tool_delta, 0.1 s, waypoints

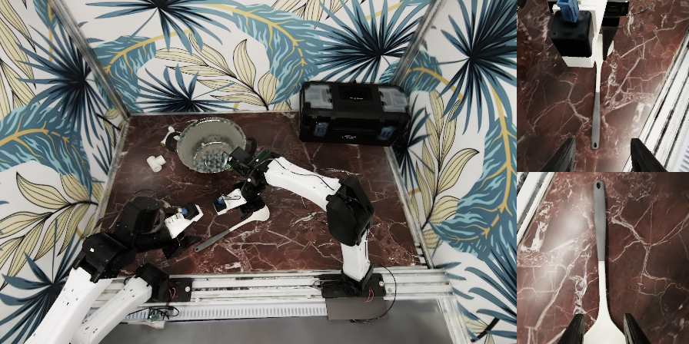R -60 815 341, -36 91 -22, -52 0 86, 33. L -180 720 241, 58 73 37, 54 1 -84, 48. Camera 930, 0 86 51, 100 0 0

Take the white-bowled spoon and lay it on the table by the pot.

R500499502500500501501 L500500499500500500501
